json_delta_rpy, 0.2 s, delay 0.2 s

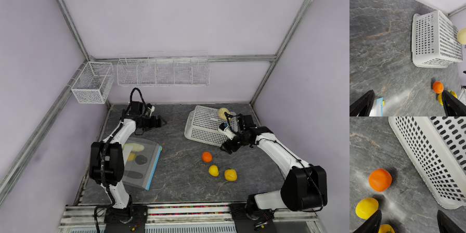R 306 -222 131, 29 33 -90, 66 -75 -6, 78. L 429 156 163, 39 -63 -67, -21 -77 60, 95. Camera -116 78 886, 64 -2 -77, -2 -100 0

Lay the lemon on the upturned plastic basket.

{"right": {"position": {"x": -25.8, "y": 7.2, "z": -8.6}, "rotation": {"roll": 0.4, "pitch": 0.6, "yaw": -0.5}}, "left": {"grip": 1.00}}
